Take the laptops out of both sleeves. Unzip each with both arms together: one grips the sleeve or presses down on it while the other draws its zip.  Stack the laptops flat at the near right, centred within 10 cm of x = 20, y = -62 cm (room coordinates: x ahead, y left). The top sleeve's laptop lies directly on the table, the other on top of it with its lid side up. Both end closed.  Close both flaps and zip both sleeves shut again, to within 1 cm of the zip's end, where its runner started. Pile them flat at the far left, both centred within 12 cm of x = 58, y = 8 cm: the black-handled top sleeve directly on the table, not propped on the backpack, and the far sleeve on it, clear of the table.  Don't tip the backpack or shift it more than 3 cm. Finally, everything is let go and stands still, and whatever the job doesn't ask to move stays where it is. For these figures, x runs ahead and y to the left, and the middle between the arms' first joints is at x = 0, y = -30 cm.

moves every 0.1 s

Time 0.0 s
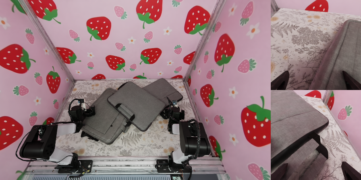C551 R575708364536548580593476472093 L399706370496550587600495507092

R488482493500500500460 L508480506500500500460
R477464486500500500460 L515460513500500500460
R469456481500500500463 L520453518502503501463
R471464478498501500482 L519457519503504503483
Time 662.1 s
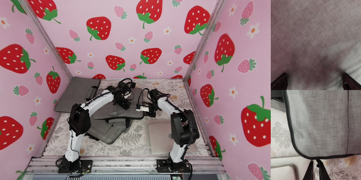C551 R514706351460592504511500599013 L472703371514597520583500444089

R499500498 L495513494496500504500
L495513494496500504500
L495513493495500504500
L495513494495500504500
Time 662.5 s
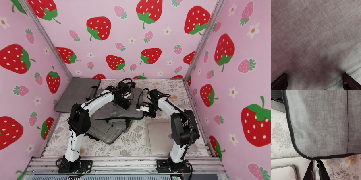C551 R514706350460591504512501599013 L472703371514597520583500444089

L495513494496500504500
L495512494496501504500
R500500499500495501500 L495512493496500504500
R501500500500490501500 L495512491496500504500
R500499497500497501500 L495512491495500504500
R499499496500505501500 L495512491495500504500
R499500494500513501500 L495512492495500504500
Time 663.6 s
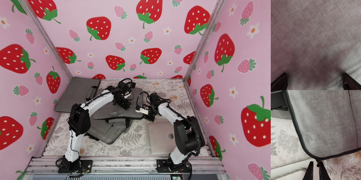C551 R513706345460591512532501595013 L472703371514597520583500444089

R501500501500530499500 L495512492496500504500
R501500502500531498500 L495512492495500504500
R501501502500532498500 L495512492495500504500
R501501502500532498500 L495512492495500504500
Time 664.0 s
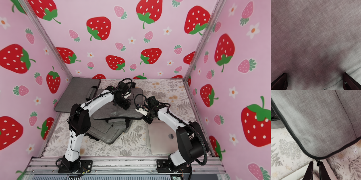C551 R512706343465591522555501583013 L472703371514597520582500443089

R500501502500532499500 L496512492496500504500
R500500502500531499500 L496512493496500504500
R499500502501531499500 L496512493496500504500
R498500503501530499500 L496512493496500504500
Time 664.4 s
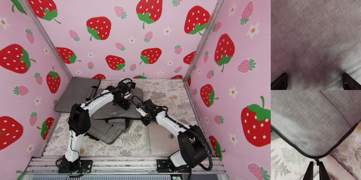C551 R510706341473592529576502565013 L472703370513597520582500443089

R497500503502530499500 L496512493496500504500
R498500504502530498500 L496512493496500504500
R499500505502531498500 L496512493496500503500
R499500506502532499500 L496512493496499503500
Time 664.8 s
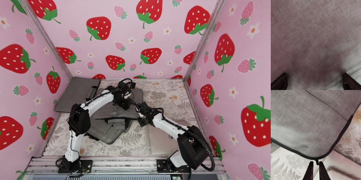C551 R508706339480592534588501547013 L471703370513597519582500443089

R498500507502532499500 L496512494496499503500
R497500508502533498500 L496512494496499503500
R498500510502533497500 L496512494496499503500
R497500511503526497500 L496512494496499503500
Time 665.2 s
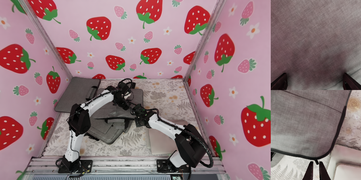C551 R505706338490592537598502520013 L471703370513597519582500443089

R497500512504520497500 L496511494496499503500
R495499512504514497500 L496511494496499503500
R493499512504510497500 L496511494496499503500
R491499512504507497500 L497511495497499503500
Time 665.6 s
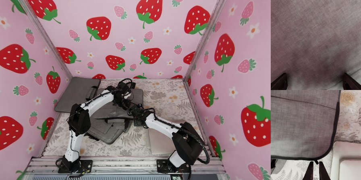C551 R504706338495593537600502507013 L471703370513597519582500443089

R491499512504505497500 L497510495497499503500
R493499513504504497500 L497510495497499503500
R495499513504502497500 L498510495497499503500
R496499513505502497500 L498510495497499503500
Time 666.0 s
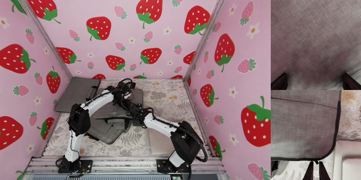C551 R503706338497593537600502504013 L471703370513597519582500443089

R496499513505501497500 L498510495497499503500
R496499513505501497500 L497510495497499502500
R497499513505500496500 L498510495497499502500
R497499512505500497500 L498510495497499502500
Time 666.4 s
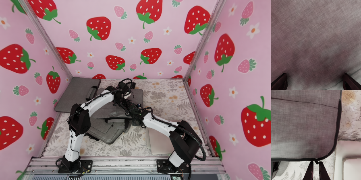C551 R502706338498593537600501503013 L471703370513597520582501443089

R499498512505500497500 L497509495497499503500
R499498511505500498500 L497509494496500503500
R500498510505500498500 L498509494496500503500
R501498509504500499500 L498509493496500503500
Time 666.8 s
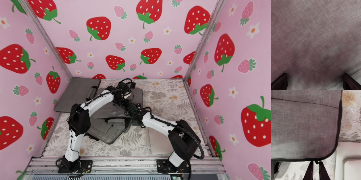C551 R502706339499593538600500503013 L471703371513597520583501444089

R501498508504500499500 L498509493496500503500
R499498506503499500500 L498509493496500503500
R499498505 L498509492495501503500
R499499503 L497510492495501503500
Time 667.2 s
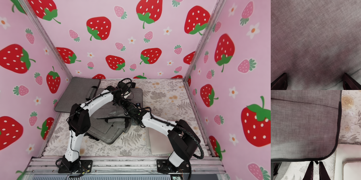C551 R502706340500592540600499503013 L471703372513597521583501445089

R499499502 L497510491495501503500
L498510491495501503500
L498510490495501503500
L498510490495501503500
L496494494496499502500
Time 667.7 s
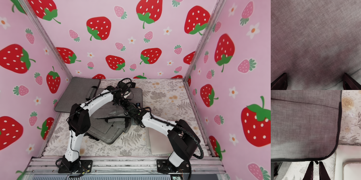C551 R501706340500591541600498504013 L471703372513597521584501445089

L493479497497496502500
L478479496496492502500
R501500498 L465479494496490502500
R502502495 L455479497497489501500
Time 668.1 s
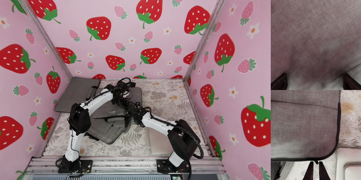C551 R501705342498590543600500504013 L467703370510598516586500449090

R503502493497501499500 L447479496497488501500
R504503492496501499500 L445479497498488501500
R504503492496500499500 L448478498500489500500
R504503493497500499500 L466478500502493500500
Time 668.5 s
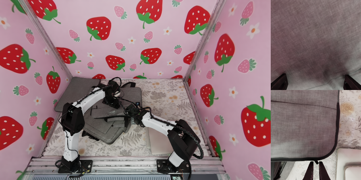C551 R501705342498590544600500504013 L450703369505599510591500459089

R503503493497500499500 L467477501502494499500
R503503493497500499500 L465477502503494499500
R503503493497500499500 L456476501503493499500
R503502493497500499500 L465476502504495499500
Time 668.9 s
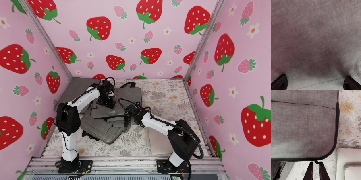C551 R501705342499590543600500503013 L439703368503600506594500466089

R503502494497500499500 L466476503504495499500
R502502495 L467475503504495499500
R502502495 L462475503504494500500
R501501496 L466475504505494500500
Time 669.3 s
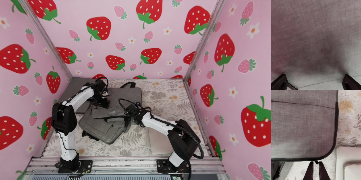C551 R501705341499591542600500503012 L428703367501600503596500473089

R500501498 L475482504505494500500
R500501498 L483487504505495500500
L485491504505495500500
L484494505505494501500
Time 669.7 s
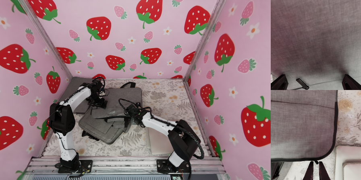C551 R501705341499591542600499503012 L424703367501600502597500476089

L486493505505495501500
L488496505504495500500
L489499504504495500500
L489501504503496501500
